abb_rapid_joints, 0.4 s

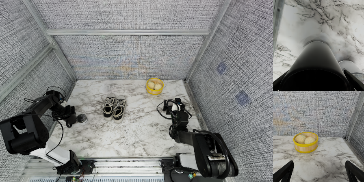R joints 0 80 12 64 2 -1, 365 -308 168, 100 -3 -7, -2 -100 3, 91. L joints 25 99 69 -52 0 2, 304 448 75, 11 6 -99, 40 -92 -1, 90. Camera -59 -53 800, 64 -1 -77, -1 -100 0
T_ROB_R: MoveAbsJ [0.3,80.2,12.4,64.3,2.1,-1.1], vmax, fine, tool0;
T_ROB_R: g_MoveTo 90.6;
T_ROB_L: MoveAbsJ [25.2,99.3,68.6,-52.2,-0.3,1.7], vmax, fine, tool0;
T_ROB_L: g_MoveTo 89.9;

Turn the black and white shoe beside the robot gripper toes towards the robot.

T_ROB_L: MoveAbsJ [21.5,95.7,78.0,-65.0,-0.7,-2.1], vmax, fine, tool0;
T_ROB_L: g_MoveTo 90.5;
